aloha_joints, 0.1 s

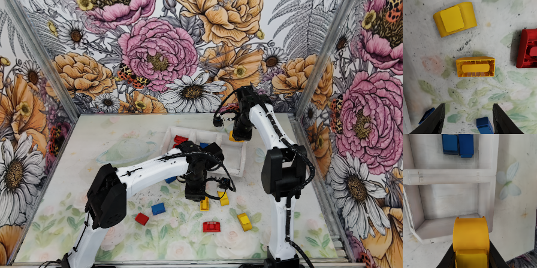R joints 8 124 119 -68 -4 -71, 477 -221 153, 27 11 -96, 95 -20 25, 31. L joints -54 127 112 -71 1 40, 259 -58 92, 3 -6 -100, -100 7 -4, 57. Camera -146 -68 885, 65 0 -76, -1 -100 0
[-0.948, 2.208, 1.953, -1.247, 0.012, 0.700, 0.61, 0.147, 2.160, 2.073, -1.194, -0.068, -1.233, 0.34]

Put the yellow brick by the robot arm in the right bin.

[-1.106, 2.135, 1.801, -1.116, 0.075, 0.462, 0.63, 0.183, 2.276, 2.033, -1.051, -0.023, -1.190, 0.00]
